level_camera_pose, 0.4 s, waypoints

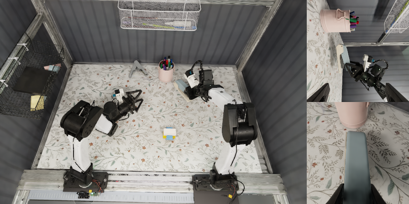R 204 848 623, -32 76 56, 87 0 49, 38. L -66 804 552, 74 -5 67, -4 -100 -3, 82. Camera 940, 0 84 54, 100 -1 0
R551712406468576556587500549038 L483701388574495567496400497082

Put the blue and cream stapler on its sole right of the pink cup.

R562710420469574560587497549009 L484702388574496568497400498082
